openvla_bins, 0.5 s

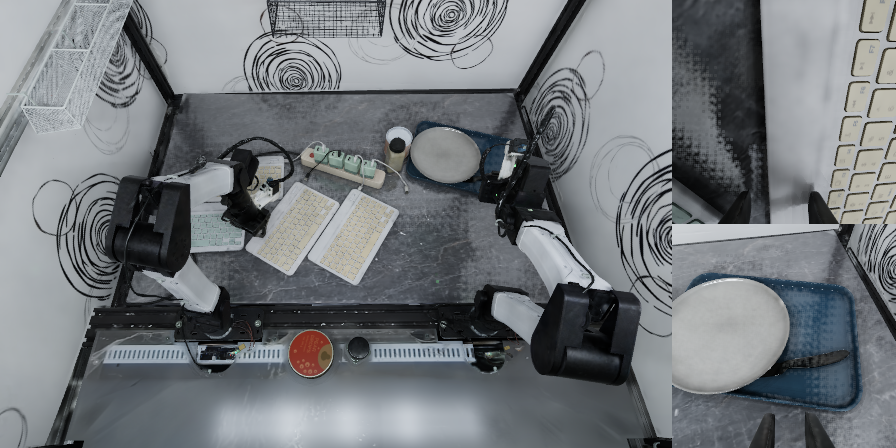R 388 -112 862, 14 -46 88, 99 15 -8, 21. L -208 18 929, 10 50 86, 85 41 -34, 34. Camera 854, -1 -45 -89

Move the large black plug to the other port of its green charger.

128 128 125 130 135 134 58 129 107 93 124 131 128 93
